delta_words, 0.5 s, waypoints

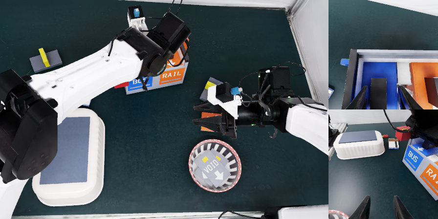R 137 593 277, -91 39 12, 13 0 99, 33. L -17 594 452, -18 72 67, 96 -2 29, 42. Camera 714, 8 90 44, 100 -9 0

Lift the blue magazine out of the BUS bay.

R right 0 tipaway 0 close 1 L left 4 down 12 near 3 tipnear 1 cw 1 tipleft 1 close 20
